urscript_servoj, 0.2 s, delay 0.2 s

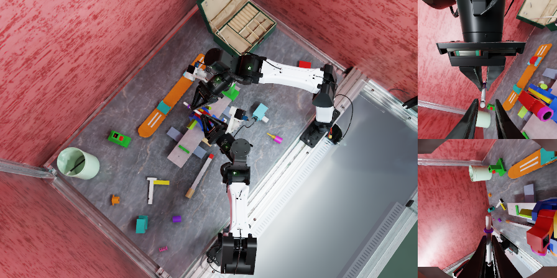R joints 27 109 106 -38 -43 63, 395 30 278, 18 85 -49, -16 -47 -87, 7. L joints -52 81 49 26 -41 56, 341 37 277, 98 -20 -8, -16 -46 -87, 25. Camera 149 255 1323, 13 -16 -98, -77 -64 0
servoj([0.4780, 1.9077, 1.8515, -0.6632, -0.7582, 1.0952]) # right
rq_move(235) # right
servoj([-0.9101, 1.4105, 0.8569, 0.4491, -0.7158, 0.9854]) # left
rq_move(185) # left

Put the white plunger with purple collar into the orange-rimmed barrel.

rq_move(255) # right
servoj([-0.8982, 1.4142, 0.8558, 0.4777, -0.7013, 0.9988]) # left
rq_move(184) # left
